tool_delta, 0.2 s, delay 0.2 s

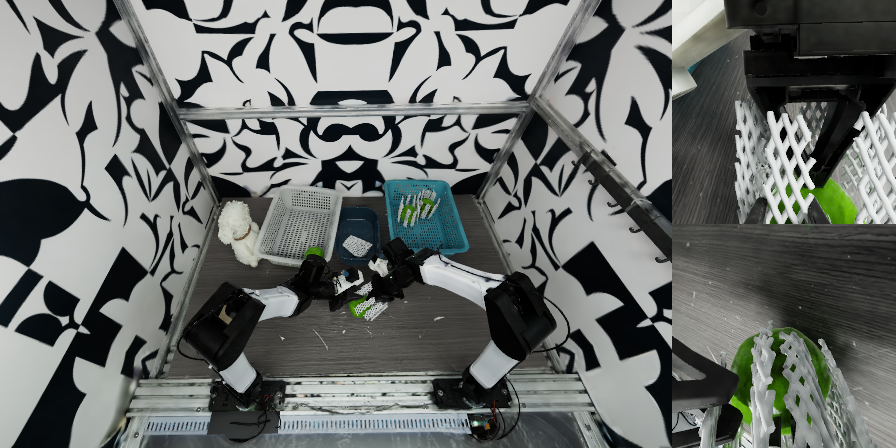R 105 830 373, -55 83 -9, 82 56 12, 8. L 65 816 385, 89 44 13, 14 0 -99, 19. Camera 907, 0 78 63, 100 0 0

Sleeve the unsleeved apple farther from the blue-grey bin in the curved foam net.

R500501498500500500492 L496502500500499499494
